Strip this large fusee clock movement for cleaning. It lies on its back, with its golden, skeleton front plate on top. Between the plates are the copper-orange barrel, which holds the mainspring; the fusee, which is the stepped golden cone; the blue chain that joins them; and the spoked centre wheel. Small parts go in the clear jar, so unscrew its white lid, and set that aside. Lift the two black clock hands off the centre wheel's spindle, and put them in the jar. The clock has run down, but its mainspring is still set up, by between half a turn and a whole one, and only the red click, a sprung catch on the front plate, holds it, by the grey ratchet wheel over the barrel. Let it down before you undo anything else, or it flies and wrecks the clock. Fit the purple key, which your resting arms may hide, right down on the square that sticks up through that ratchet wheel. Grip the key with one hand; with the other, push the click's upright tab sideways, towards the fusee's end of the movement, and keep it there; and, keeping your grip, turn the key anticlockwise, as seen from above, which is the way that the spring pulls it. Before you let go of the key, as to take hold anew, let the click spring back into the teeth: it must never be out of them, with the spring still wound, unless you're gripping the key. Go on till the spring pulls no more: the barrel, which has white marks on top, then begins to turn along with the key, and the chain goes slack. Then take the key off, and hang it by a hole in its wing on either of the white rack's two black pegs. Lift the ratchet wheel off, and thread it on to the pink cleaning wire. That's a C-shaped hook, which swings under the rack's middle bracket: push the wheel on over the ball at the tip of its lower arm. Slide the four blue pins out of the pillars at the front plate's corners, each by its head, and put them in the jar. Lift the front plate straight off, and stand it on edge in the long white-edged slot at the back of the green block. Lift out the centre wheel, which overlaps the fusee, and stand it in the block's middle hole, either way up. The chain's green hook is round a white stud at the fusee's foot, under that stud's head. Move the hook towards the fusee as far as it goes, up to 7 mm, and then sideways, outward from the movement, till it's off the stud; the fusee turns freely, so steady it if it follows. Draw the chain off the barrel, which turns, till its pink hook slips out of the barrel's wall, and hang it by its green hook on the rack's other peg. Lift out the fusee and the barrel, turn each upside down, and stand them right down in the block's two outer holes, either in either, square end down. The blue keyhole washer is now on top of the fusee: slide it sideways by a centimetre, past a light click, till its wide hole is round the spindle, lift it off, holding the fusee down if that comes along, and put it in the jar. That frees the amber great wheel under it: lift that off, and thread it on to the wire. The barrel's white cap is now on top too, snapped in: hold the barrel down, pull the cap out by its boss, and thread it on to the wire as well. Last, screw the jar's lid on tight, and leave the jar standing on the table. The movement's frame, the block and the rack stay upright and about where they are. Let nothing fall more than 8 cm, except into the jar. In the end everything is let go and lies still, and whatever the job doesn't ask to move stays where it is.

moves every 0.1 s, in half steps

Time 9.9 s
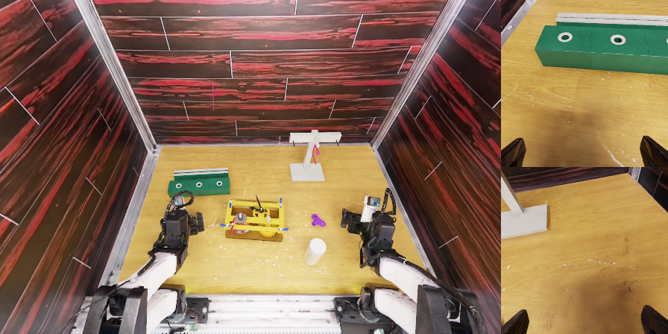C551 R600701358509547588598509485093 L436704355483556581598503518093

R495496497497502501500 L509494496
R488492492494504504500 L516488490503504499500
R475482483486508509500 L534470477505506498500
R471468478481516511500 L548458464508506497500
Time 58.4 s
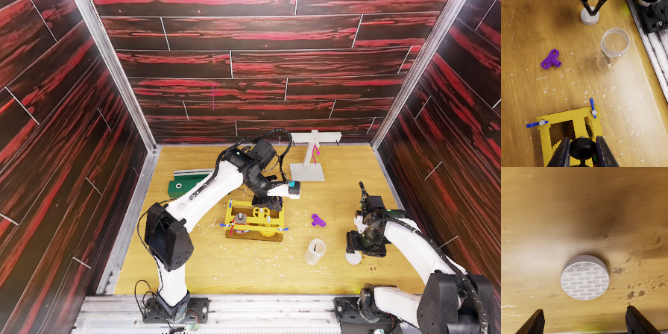C551 R593708322500600501599500487068 L525667344559580486474503404019

L558442478481508436490
L561444477481512436490
L564450476481516436490
L563454474481520436490
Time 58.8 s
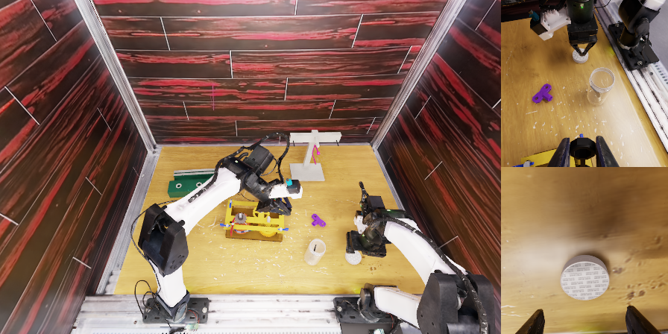C551 R593708322500600501599500487068 L532666339575561475471497404019

L566462468482524439490
L567466465482526439490
L574476457484532440490
L576492452484536444490
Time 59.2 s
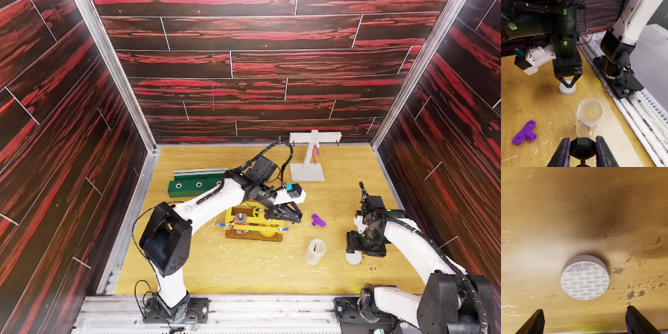C551 R593708322500600501599500487068 L540667332583539461460495408019

L574504457485536450490
L566516464488534458490
L555514472490528463490
L538498483495522470490
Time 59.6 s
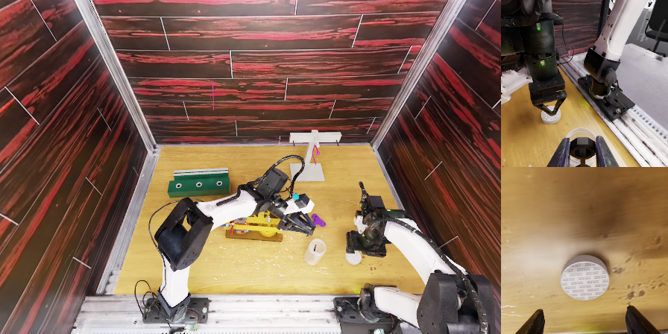C551 R593708322500600501599500487068 L549673325582523447447494415019

L529494488498518474490
L525494490500516478490
L524504488498516481490
L522512489498514486490
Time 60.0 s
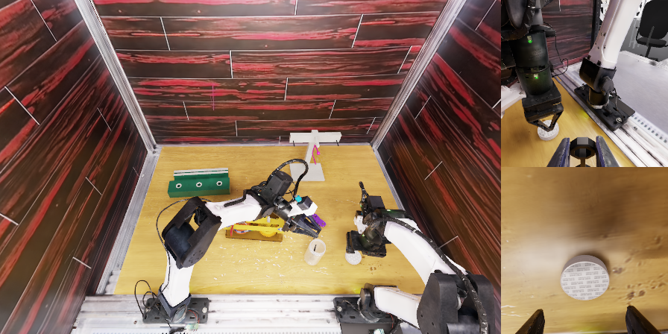C551 R593708322500600501599500487068 L553673323580516442442497419019

L516514490497514487490
L515510492497512487490
L514510494499512488490
L514512491498510490490
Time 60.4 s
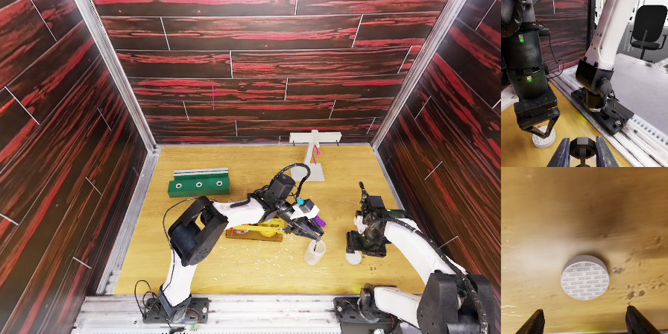C551 R593708322500600501599500487068 L555675322578512439439498421019

L513510493500510491490
L509506496499508493490
L507504499499506493490
L504504502501506494490
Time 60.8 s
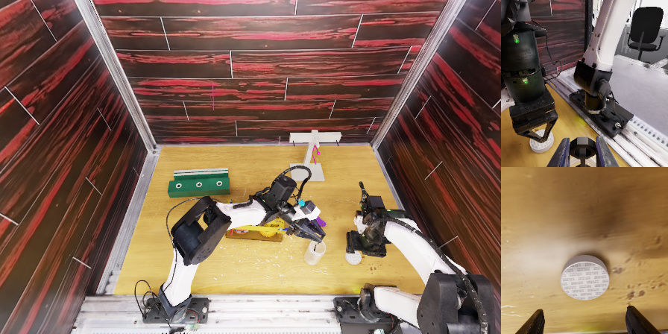C551 R593708322500600501599500487068 L556675321578511438438499422019

L504504502501506494490
L504506502500506496490
L504506502500504496490
L504504502
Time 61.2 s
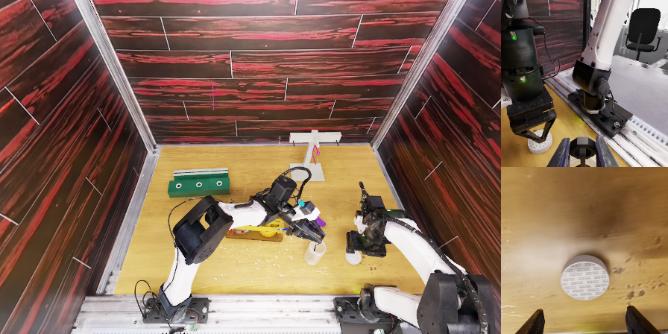C551 R593708322500600501599500487068 L556676321577510437437498423019

L504496502
L502494501
L502496501
hold
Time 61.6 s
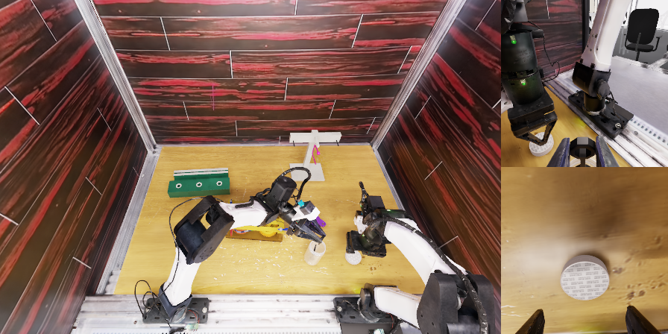C551 R593708322500600501599500487068 L556676321577509436436500423019

hold
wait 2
R497500505497502501500 L501502503
R495500511496506503500 L501506503
R485500526491514504500 L501516503
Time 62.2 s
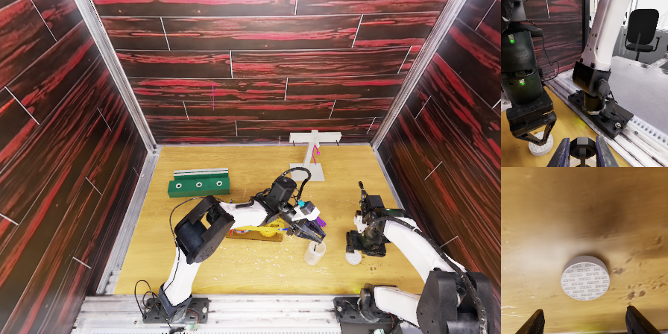C551 R593709322500600499599500486068 L556676321577509436436500423019

R477498540487522507500 L501522503
R467498555484532510505 L499528502
R464498562482540513505 L500532500
R458500564479544514506 L496528498
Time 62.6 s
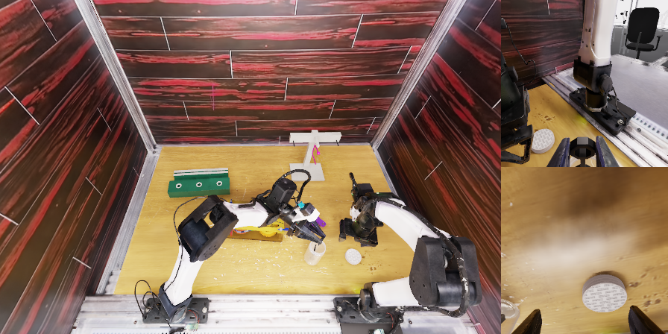C551 R589709332495600492596503473073 L557680322577509436436501423019

R456500563477546515500 L495524497
R454500559474548516506 L495518497
R454498555471548517505 L495512497
R453498552469548516500 L495512497499500502516
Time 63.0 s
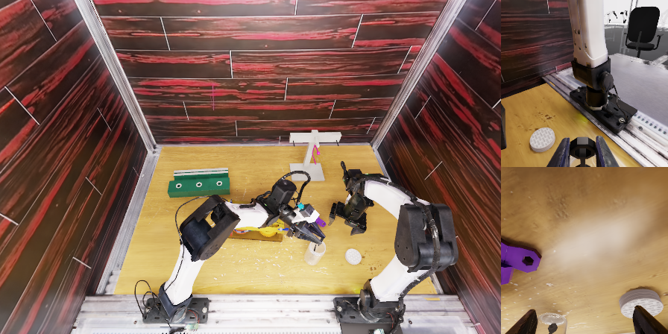C551 R583708345485598485588506453080 L557681322577509436436501423019

R452498550468548515500 L495512497499500502516
R450498549467548517500 L495512497498500504514
R453500543467546517500 L495512497
R464500522471536512500 L495510497
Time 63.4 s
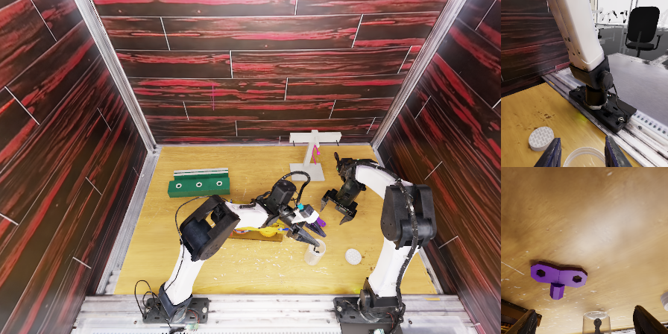C551 R576708357474595480575506435080 L557681321577509436436501423033

R469500513472532510500 L496504498
R472500510473528509500 L498498499
R477500511478522509500 L499494502
R479504505481518506500 L499482502
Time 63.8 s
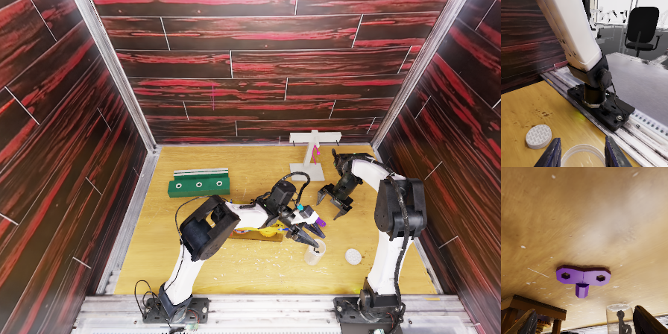C551 R573708361468592477567505426080 L556682321576510436436499423033

R485504494481514506500 L499472502
R488504494482510504500 L499468502
R490506493485508503500 L501460503
R495506488487504503500 L501452503505500494500
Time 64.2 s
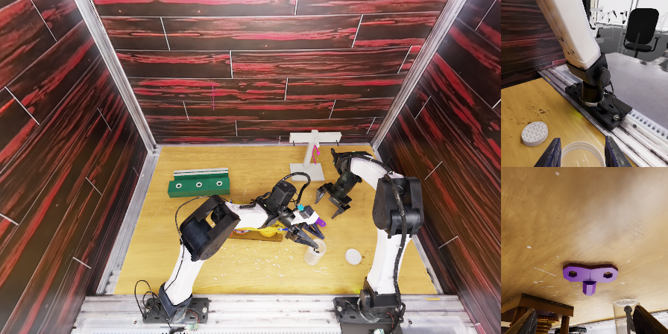C551 R572708362466591476563504423080 L556683321576510436436495423033

R496506487488504501500 L503446504506500492500
R496506487488502501500 L503440504507500490500
R496506487488502501500 L503436504507500490500
R497506489491502500500 L503434504507500490500
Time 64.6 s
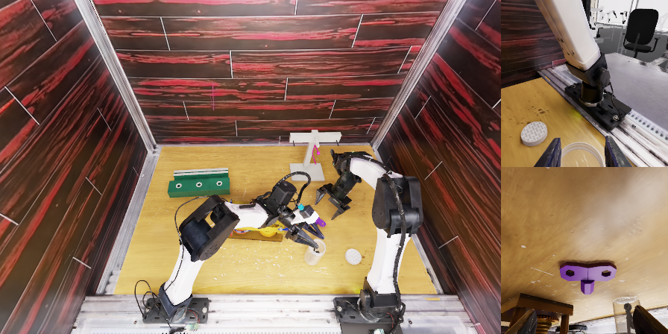C551 R571708361465590473563501422080 L556683321576510436436495423033

R496504494 L503436504507500490500
L503442504507500490500
L501446503506500492500
L501448503506500492500
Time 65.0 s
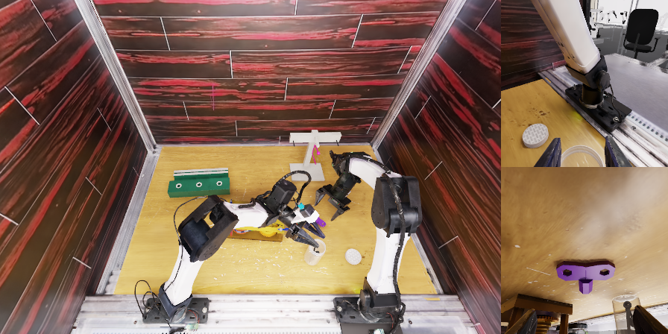C551 R571708361465589472562500422080 L556682321576510436436495423033

L501448503506500492500
L503448504507500490500
L503452504507500490500
L501470503505500494500
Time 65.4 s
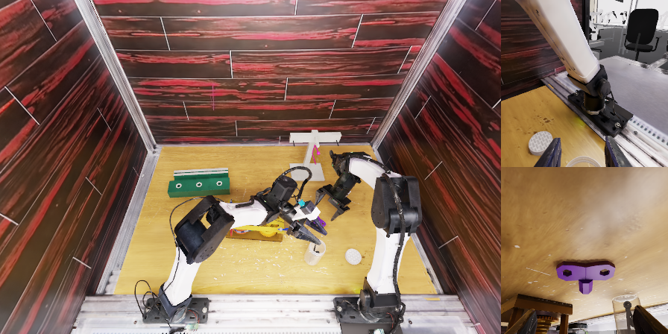C551 R571708361465589472562500422080 L556675321576509436436500423033

L499492502
L499506502
L500508500
L500508500
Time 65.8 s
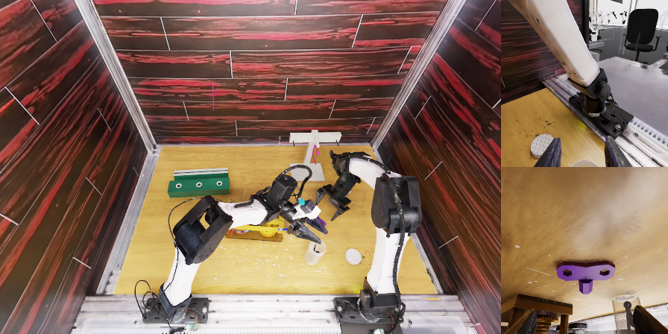C551 R571708361465589472562500422080 L556674321576509436436501423033

L500508500
L500506500
L500506500
L500506500
L500506500
L500506500
L500506500
R500506500 L500506500
R499512497 L500506500
R495526493 L500506500
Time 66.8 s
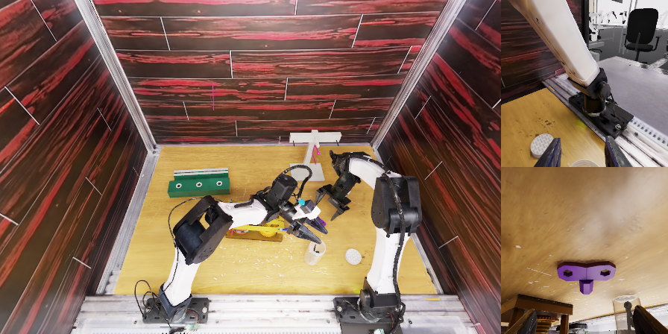C551 R571709361465589472562500422080 L556674321576509436436501423033

R492540489 L500504500
R493536487 L500506500
R493534492 L500506500
R494532495 L500504500
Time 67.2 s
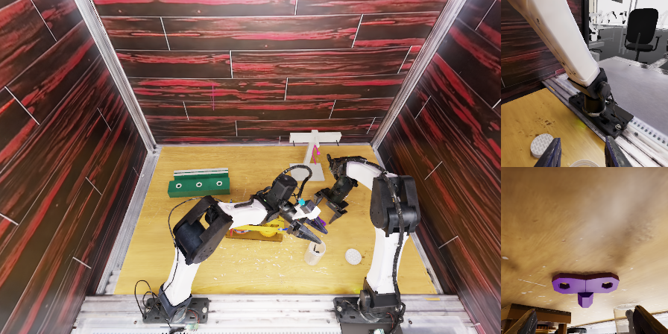C551 R570713360465589472563500422080 L556674321576509436436501423033

R495532493 L500504500
R494530490 L500504500
R496522494 L500504500
R496520494 L500504500
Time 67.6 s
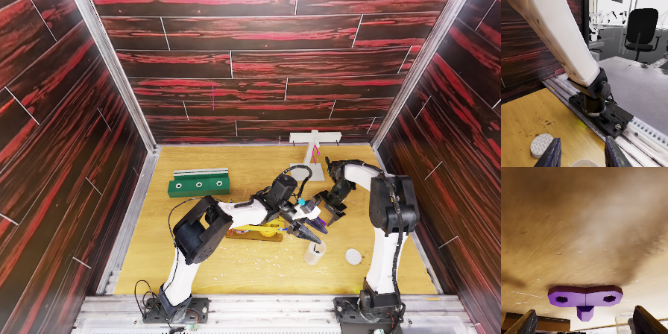C551 R569716359466590472563500422080 L556674321576509436436501423033

R495522493 L500504500
R494524490
R494522490
R496518494
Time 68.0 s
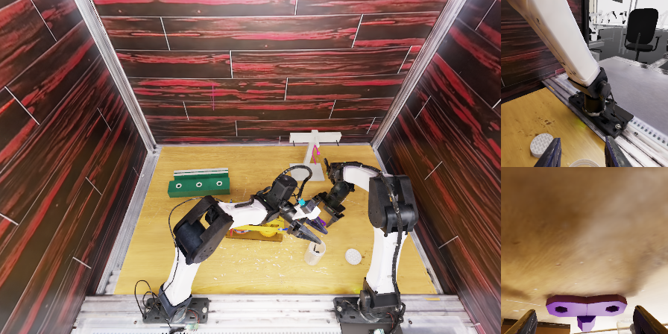C551 R568718359466590472563500422080 L556675321576509436436501423033

R498514495
R499510493
R500508491
R498508490
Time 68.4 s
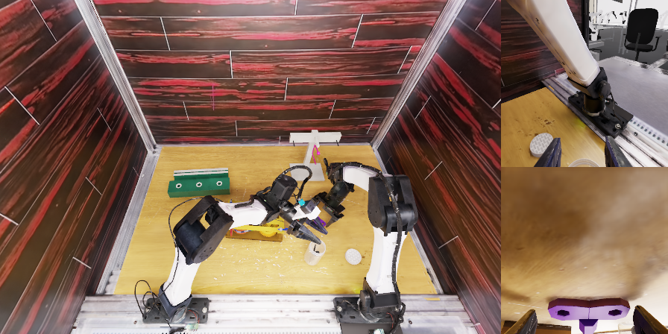C551 R568719359466590473563500422080 L556675321576509436436500423033

R498508490
R499506493
R499502497
hold
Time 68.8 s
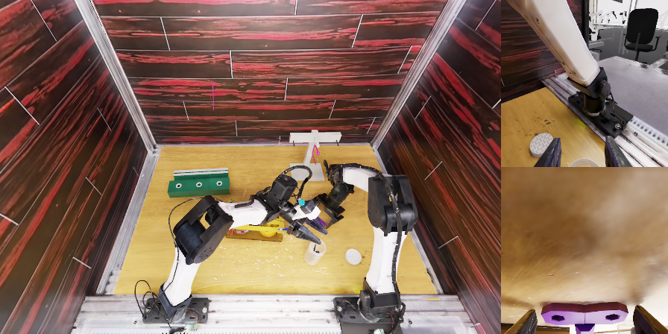C551 R568720358465589472562500422080 L556675321576509436436500423033

hold
R501500498499500502460 L491500504500498504500
R501500498499500502460 L481502511503496508500
R501494498500500500460 L456500516507490517500
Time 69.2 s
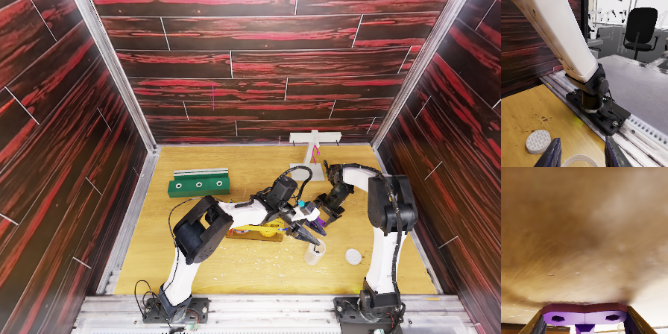C551 R568720358465589472562500422064 L555677320576511436436497424033

R501490498500500500460 L433492526513486522500
R500478500500500500460 L416478533520482526500
R500466500 L406470530524482528500
R500460500503500499490 L412476518522486527500
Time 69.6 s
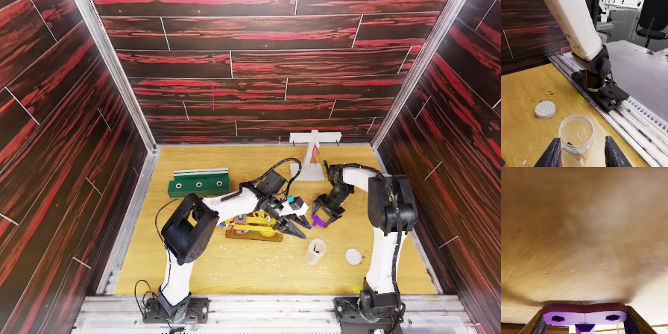C551 R568719357465589471562499422064 L544677327579525444444495418033

R492442503510498498490 L410486513519486532500
R484428505516496495490 L407490515518486534500
R480420508520494492490 L413486516518486531500
R474414507526492489490 L409482519520486531500
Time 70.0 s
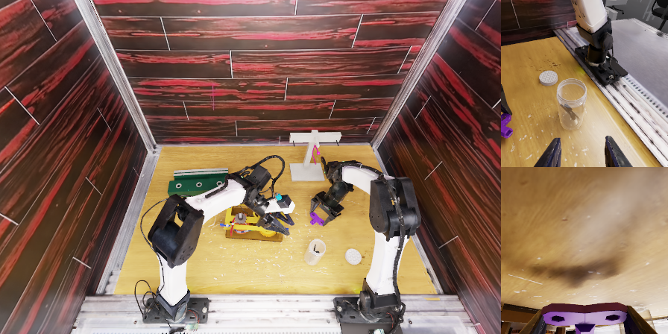C551 R565713357466590474564502423064 L531679330578540453452491413033

R470416505532492485490 L408480518522488532500
R473422504533492483490 L413480516520488531500
R471424503537492481490 L410480517520488531500
R471432503538494479490 L406480517521488533500
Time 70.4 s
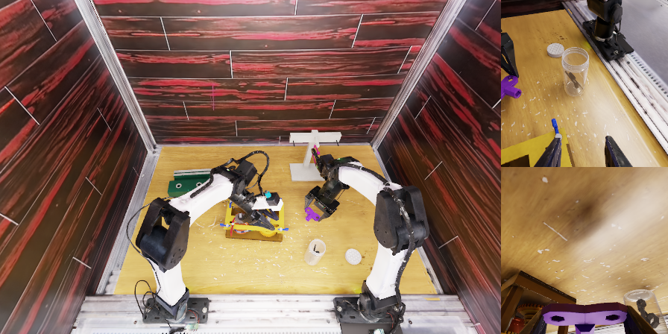C551 R558703356473595485569509429064 L519679335575555462460492409033

R474442502535496480490 L413480516519488532500
R471440503540496480490 L409480516519488532500
R470440507542496479490 L406482517518488534500
R473442509541496481490 L410482514518488531500
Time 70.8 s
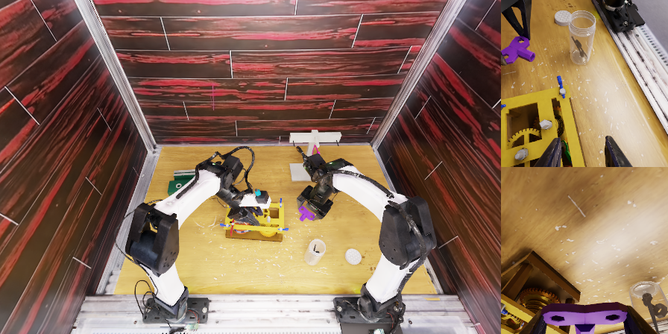C551 R550696353482598497575512435064 L506679339568568473468494405033

R469442509543496482490 L407480515518488534500
R470442510546498481490 L405480514520488535500
R472444510545498483490 L410478514518488534500
R468442510547498483490 L407480515518486534500
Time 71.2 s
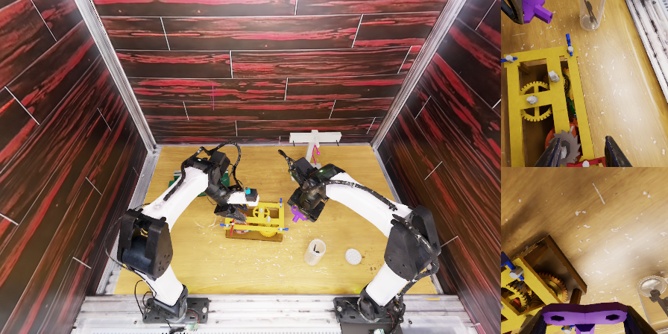C551 R543691350490599511580515442064 L494680344558580483476497403033

R467442512548498484490 L402480515518486534500
R469444513546498485490 L408480513517488533500
R465442516548498484490 L405478514518488534500
R463438519552500486490 L404478516518488536500
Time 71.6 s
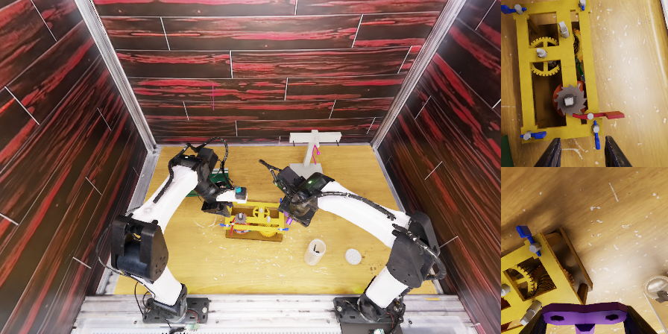C551 R536689347498597524585514450064 L481680348546589493484501401033

R464436522553500489490 L409478512517488533500
R459434524554498492490 L405476514518486534500
R455432526555498490490 L402476515519486537500
R455434526554500492490 L408476513518486534500
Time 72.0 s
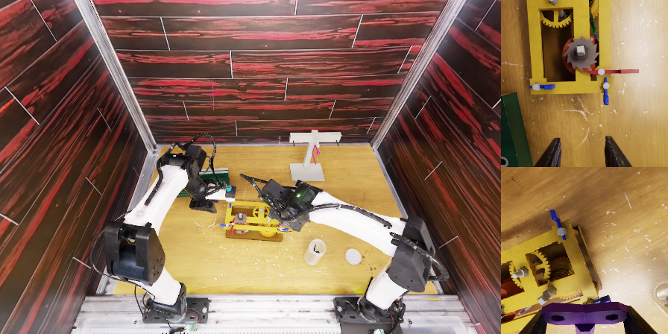C551 R528685344502591540590516459064 L468680352532595503491506401033

R451440526554500492490 L405476514518486536500
R452452527553500489490 L401476517519486537500
R455456526548500489490 L408476518518488534500
R446454526556496488490 L405474519520486535500
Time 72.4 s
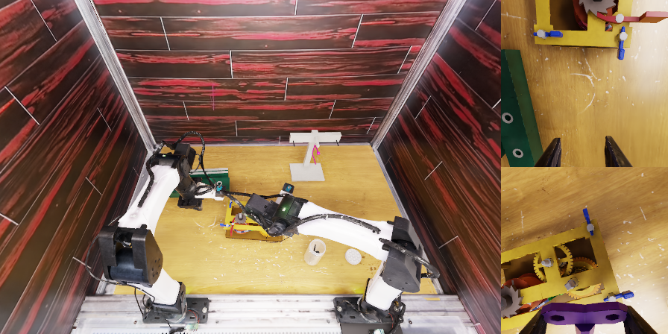C551 R520683343506583555593515467064 L455680355516598509498510401033

R435450525560494488490 L404474521522486536500
R426450525565492486490 L419474517520488531500
R421452527568492485490 L435476512516492526500
R423454532568494485490 L459480501509496518500
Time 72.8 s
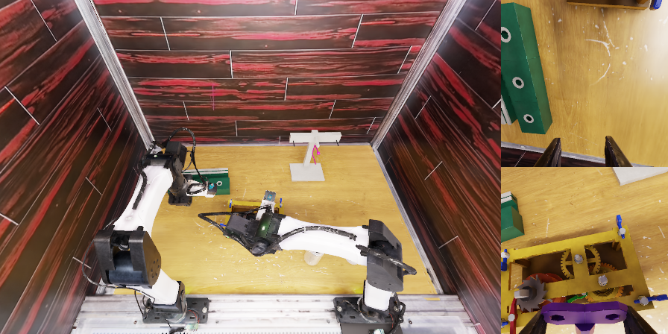C551 R509684342508568573597511479064 L445679358504598517501517402033

R427454537568494485490 L473482495505498512500
R449450534556496492490 L481482493505498507500
R455450535552496495490 L486482493504498506500
R457448532547496495490 L487482491504498505500
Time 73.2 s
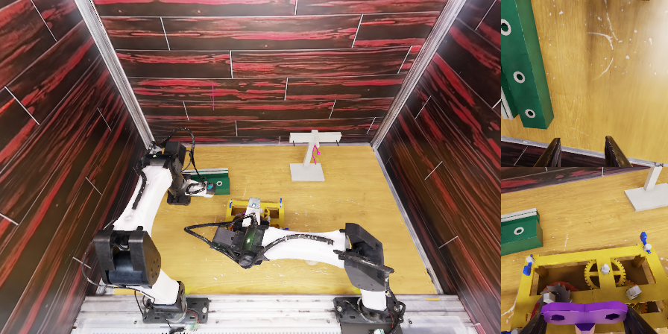C551 R500684344507552585599509487064 L443679359501598518501518402033

R456458529547496492490 L488482492504498505500
R464466522539498493490 L491484491
R469464520536498496490 L493488492
R476460521533500497490 L496496494
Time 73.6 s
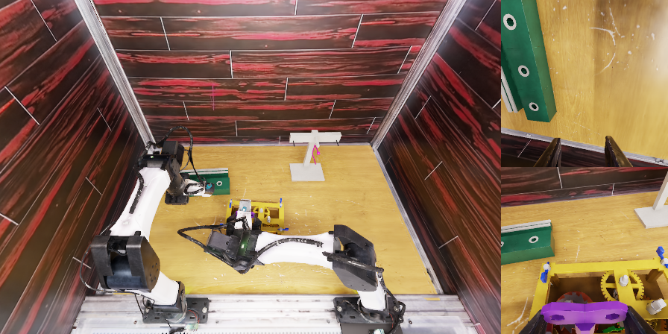C551 R495684346505542591600506492064 L442677358499598521502521402033

R481464519530500498490 L498500495
R482472518529502497490
R484476514527502496490
R485476512527502496490
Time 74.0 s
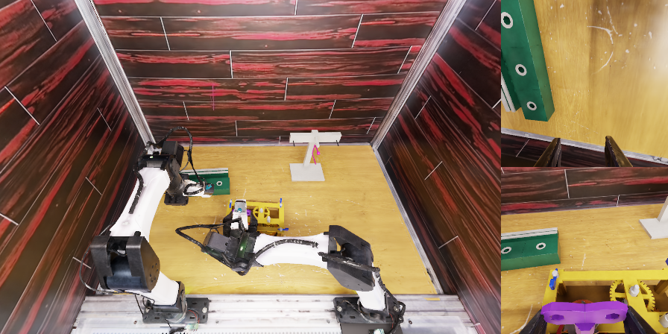C551 R492684348503535594600504495064 L442677357499598520502520402033

R487474512524502497490
R490472511522504500490
R495470511520506501490
R500470509516508504490
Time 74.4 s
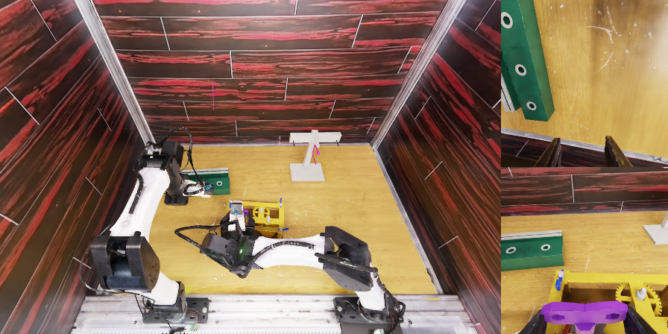C551 R490685348502532595600502498064 L442677357499598520502520402033

R504470509516508504490
R504470509514508503490
R504470509514508503490
R506472510513508505490
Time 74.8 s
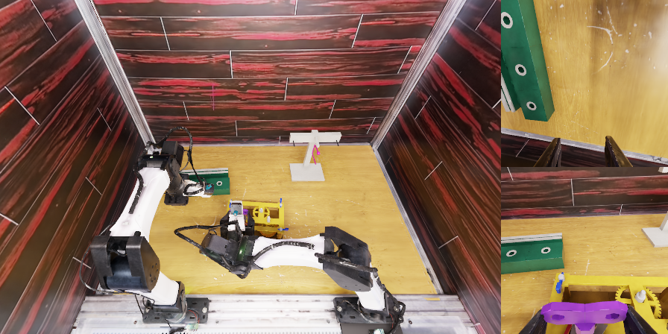C551 R490683348502529596600502497064 L442677357499598520502520402033

R504478509512506504490
R502486505506504501490
R501492503
hold
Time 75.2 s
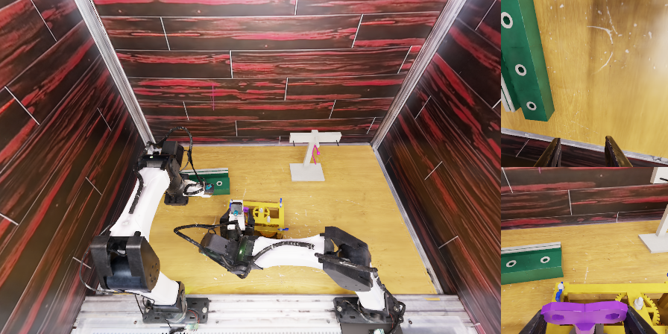C551 R490681349504525597600503495064 L442677357499598520502520402033

hold
hold
R499500502
R501502503500500500490
